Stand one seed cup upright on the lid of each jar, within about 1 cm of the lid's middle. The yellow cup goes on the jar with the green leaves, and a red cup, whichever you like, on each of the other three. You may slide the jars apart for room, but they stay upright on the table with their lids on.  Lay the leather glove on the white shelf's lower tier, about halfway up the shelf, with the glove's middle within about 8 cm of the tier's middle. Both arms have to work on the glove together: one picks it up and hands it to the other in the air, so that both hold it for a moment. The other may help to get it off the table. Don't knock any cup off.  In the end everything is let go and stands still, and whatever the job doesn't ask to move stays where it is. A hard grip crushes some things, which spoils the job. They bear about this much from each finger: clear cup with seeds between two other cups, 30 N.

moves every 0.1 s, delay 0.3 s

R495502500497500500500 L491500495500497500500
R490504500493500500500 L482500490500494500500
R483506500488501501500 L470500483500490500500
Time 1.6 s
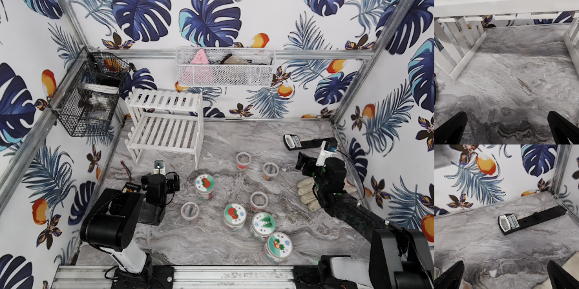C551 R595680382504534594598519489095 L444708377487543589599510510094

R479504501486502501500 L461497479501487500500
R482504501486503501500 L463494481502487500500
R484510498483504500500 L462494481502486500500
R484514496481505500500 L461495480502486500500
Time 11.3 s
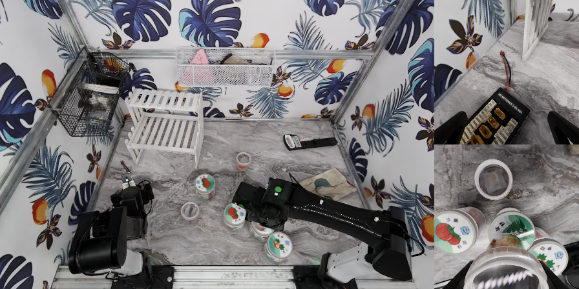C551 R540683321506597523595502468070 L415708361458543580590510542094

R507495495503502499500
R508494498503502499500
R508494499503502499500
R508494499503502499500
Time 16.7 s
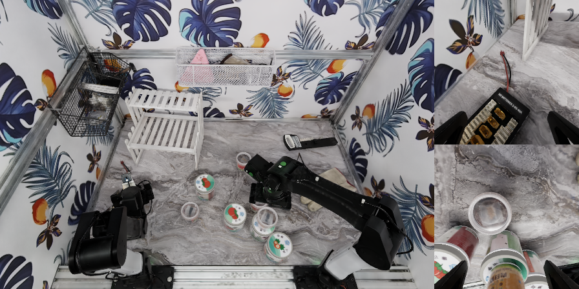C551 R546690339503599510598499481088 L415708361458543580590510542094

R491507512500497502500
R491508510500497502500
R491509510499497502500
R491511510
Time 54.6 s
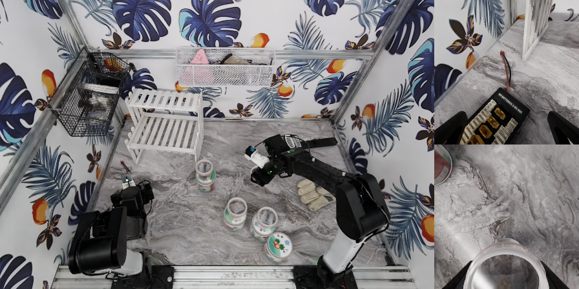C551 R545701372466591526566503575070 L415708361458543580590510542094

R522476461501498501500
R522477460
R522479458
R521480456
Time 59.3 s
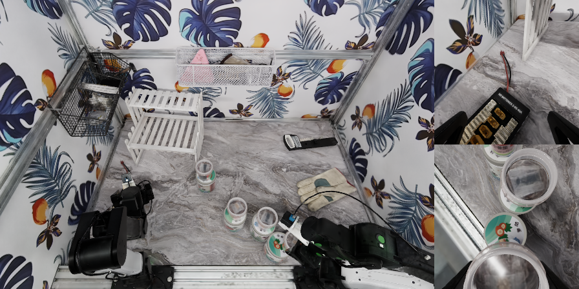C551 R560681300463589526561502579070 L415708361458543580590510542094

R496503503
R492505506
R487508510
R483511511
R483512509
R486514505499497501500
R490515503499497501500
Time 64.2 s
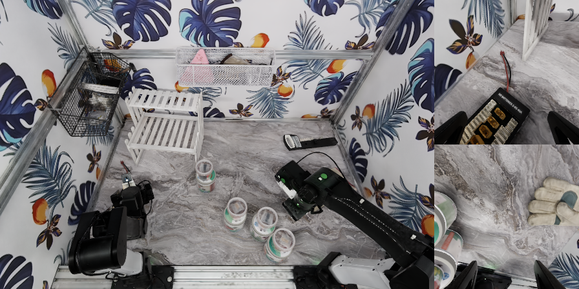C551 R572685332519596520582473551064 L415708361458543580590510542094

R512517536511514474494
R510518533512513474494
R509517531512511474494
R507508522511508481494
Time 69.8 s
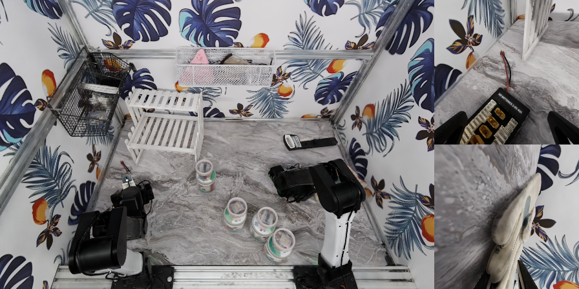C551 R609718364587545520543411514027 L415708361458543580590510542094

R505514500500501510500
R504514499500501510473
R502514499500501509473
R501511500500501508488
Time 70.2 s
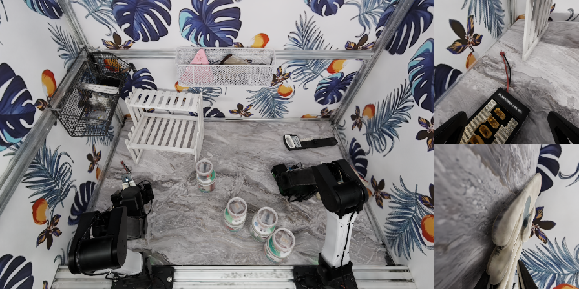C551 R611718365587545520543411514027 L415708361458543580590510542094

R499510501500501508500
R499510500500501508500
R499510500500501508500
R499509500500501507496
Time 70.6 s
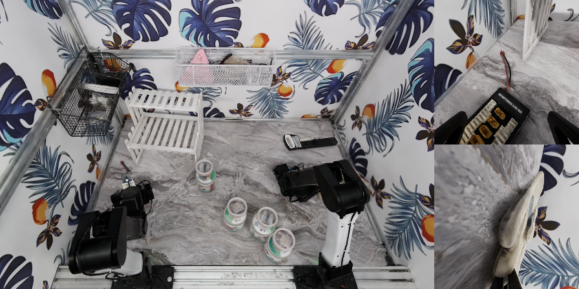C551 R611719365586547519545412514005 L415708361458543580590510542094

R499509500499500507496
R498509499499500507496
R498509498499500507496
R497508498499500507496
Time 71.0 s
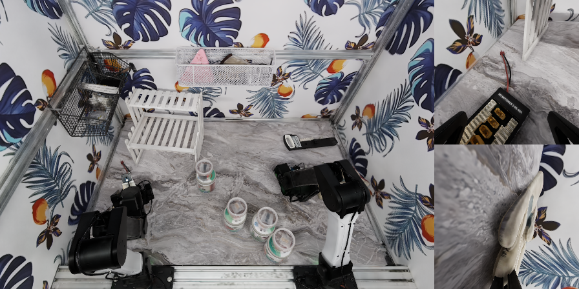C551 R612719365586547519545412513005 L415708361458543580590510542094

R497508498498500507496
R497508498498501507496
R497509498498501507496
R496504498499498507496 L504497500499501497500
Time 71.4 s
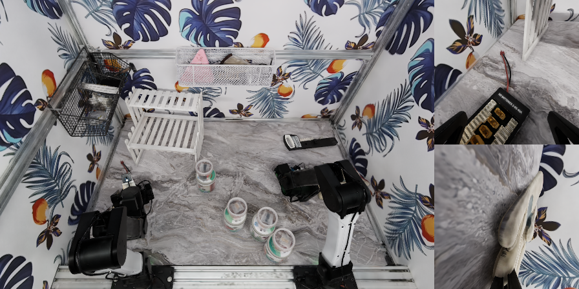C551 R612719365586547519545412513005 L415708361458543580590510542094

R494500499500495507496 L508494500499503494500
R491492497501489507496 L516489501498506488500
R488485496503484506496 L522485503497509483500
R483478495505479506496 L529486503494512478500
R479472496506475505496 L532491499491514475500
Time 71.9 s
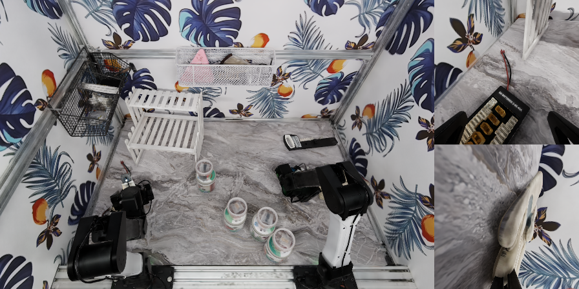C551 R612718364585548521546412513005 L415706360459544580590508542094

R473470498507472504497 L535497496488515473500
R469469500509470503498 L537499494487515473500
R467469502510470503498 L539497494488516472500
R467469503510470503499 L539492494490516472500
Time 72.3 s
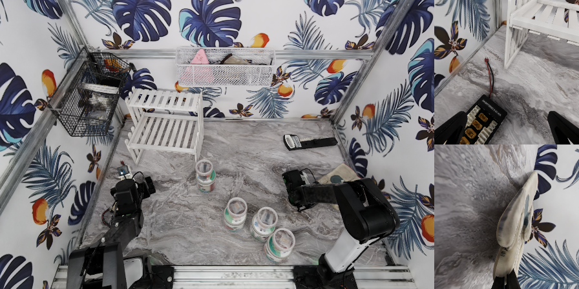C551 R611712357578551536547414519003 L421697363475548584594492532094

R467468505511471503499 L538488494491515472494
R467468505511471503500 L539484495492515472494
R467468505511471502500 L539481496493516472493
R469467505512473501500 L539480496493516472500
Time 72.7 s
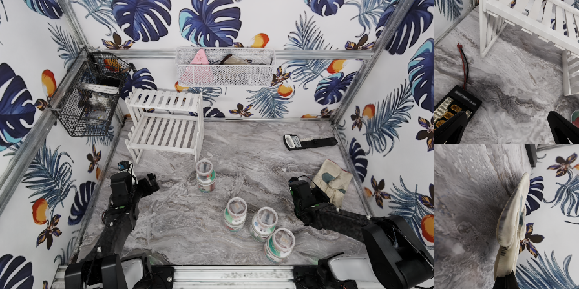C551 R604704352561550561542414529001 L431694363502559581593469520092

R469466506512473501500 L539481496493516472495
R470465507513474501500 L539481495493516472500
R469465508513474501500 L539480495493516472495
R469465508513474501500 L538477495493515472500
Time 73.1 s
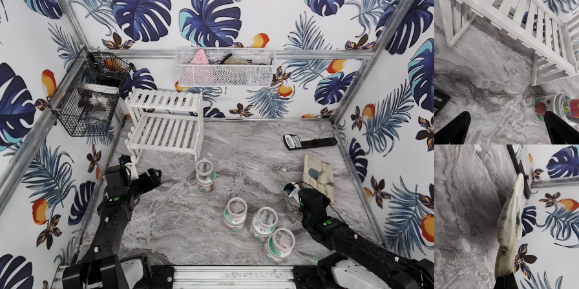C551 R596698351539548579535413535000 L440688363527559576585448510085

R470466509513474501500 L538475495493515472495
R470465509514474501500 L537474495494516472500
R469464509515474502500 L537473495494516471500
R466462510515473502500 L538473495494516471500
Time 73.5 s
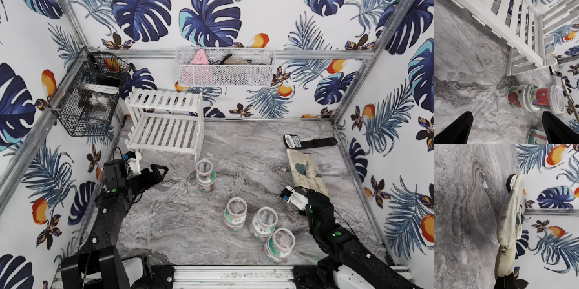C551 R588692351515543589526411538000 L449683364550553568570429504079

R465459511516472503500 L539471495494517471500
R465457511517472503500 L538468497496517472500
R464452512519471504500 L536465499497516472500
R462448513520471504500 L534464499498516472500
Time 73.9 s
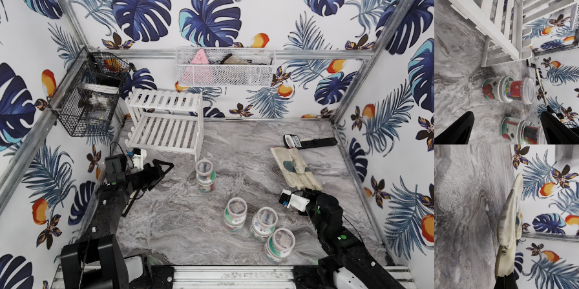C551 R581690352493540591516410541000 L458678363570542558550414502078

R461447513520470504500 L534463498498516472500
R461442513522470504500 L533465497497517472500
R462438513524471505500 L530471495497516475500
R462439512524471505500 L527473495497515477500
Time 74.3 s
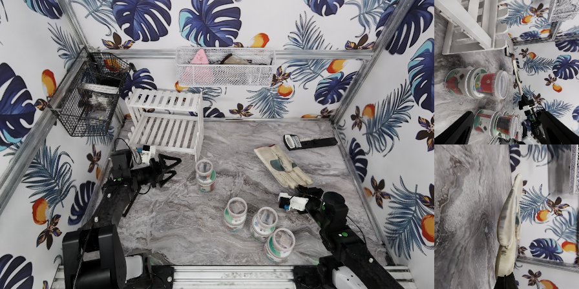C551 R574688354468537587508409541000 L468671365585524547527404501078

R462441511524471504500 L517476495500511484500
R463441511524471504500 L510479494502508491500
R464443509523471504500 L505483493503505496500
R464446508523471503500 L504490493503504498500
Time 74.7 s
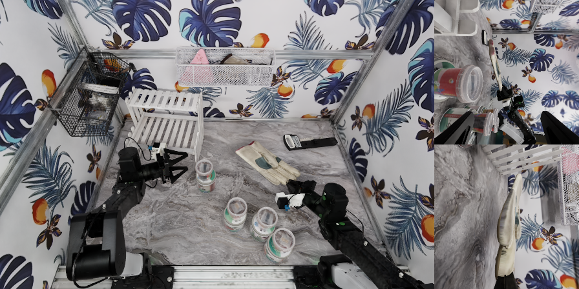C551 R566684356447531579502407537000 L475667365592508537506400504078

R464449506522471503500 L503494494502503499500
R466454504521473503500 L503496494501503499500
R474461502518480503500 L503499495
R477465500516482503500 L502501496
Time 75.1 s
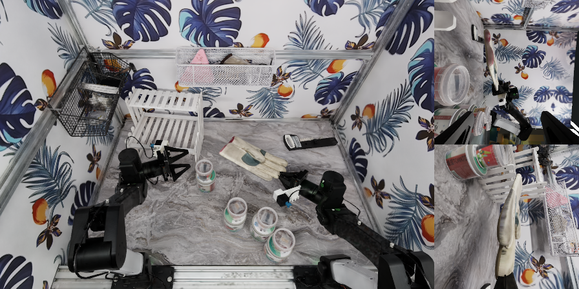C551 R555676360424520562496404527000 L476662365594501534501400502078

R478468499515484502500 L501501498
R478469501514485502500
R480472502513487502500
R486475501511491502500
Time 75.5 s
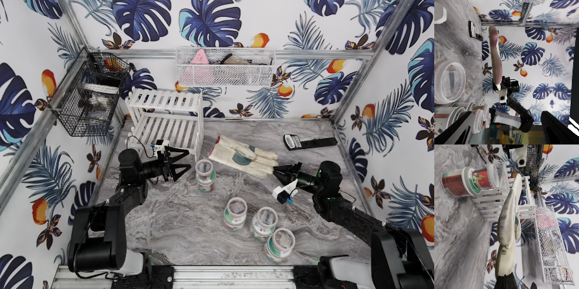C551 R549671361413514548494402519000 L477662364595501532500400502078

R488477501510493502500
R488478501510493502500
R486478503510492502500
R485479503510492502500
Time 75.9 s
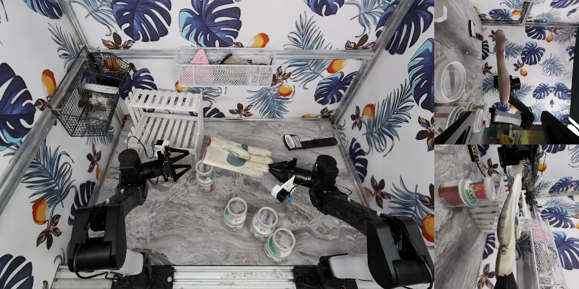C551 R546669361409512539493401514000 L477662364595501532500400502078

R487479503509493502500
R490480502509495502500
R493481502508497502500
R494482502508499501500
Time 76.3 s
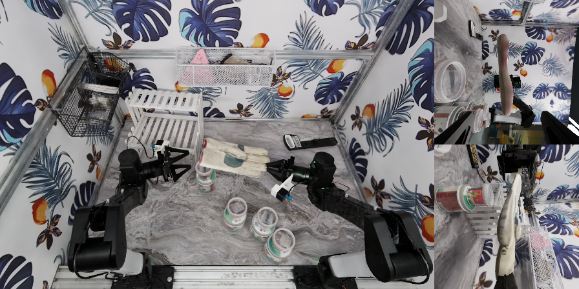C551 R543668362406510533493401511000 L477662364595501532500400502078

R495482503507499501500
R495483503507499501500
R496485503506500501500
R498491502504500501500
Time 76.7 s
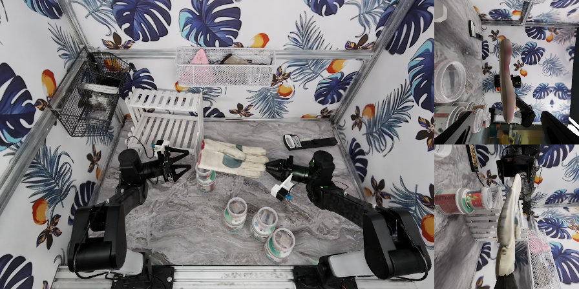C551 R542667362405509531493401509000 L477662364595501532500400502078

R499495501
R500497502
R500498501
hold
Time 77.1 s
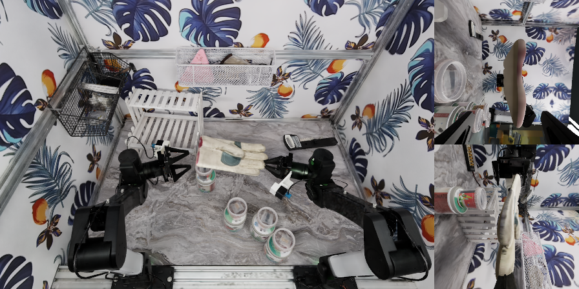C551 R541664362405507530494400504000 L477662364595501532500400502078

hold
hold
L504496504501501501500
L509493507501502502500
L518487513502503504492
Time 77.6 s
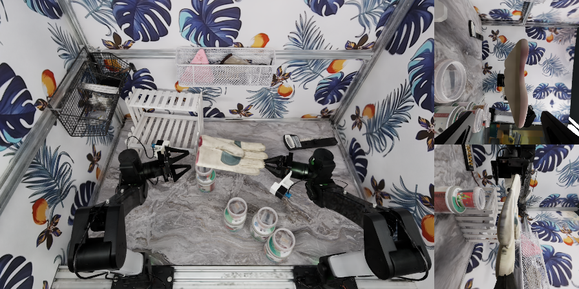C551 R541664362405507530494400503000 L477662364595501532500400502078

L523483517503504505492
L520487517502502504492
L518497514500501504490
L516506512498501504492
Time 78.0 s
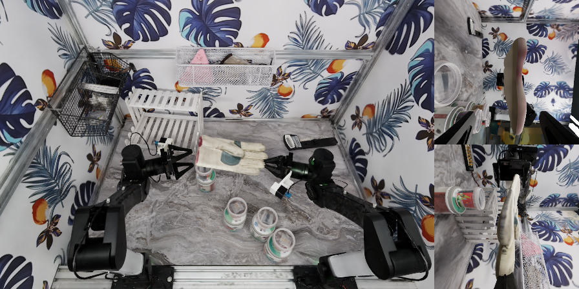C551 R541664362405507530494400504000 L481660365596502528502400501072

L516508512498501504500
L514507512499501503500
L511506511
L508505509
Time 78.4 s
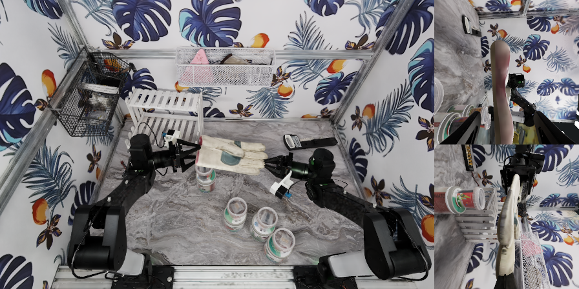C551 R541664362405507530494400504000 L488656368597506525506400497061

L508504509499500502500
L508502509
L509502509500500502500
L509504509
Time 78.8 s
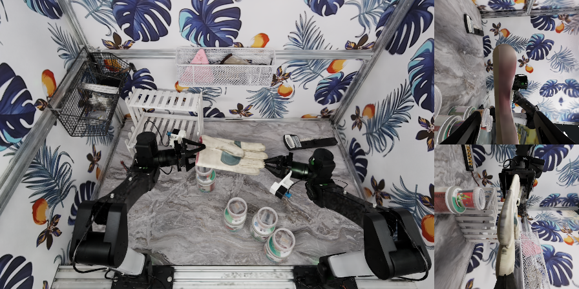C551 R541664362405507530494400504000 L491658369597508524508400498061

L507504508500500501492
L504503508500500501492
L502502508500500501484
L502501507500500501484
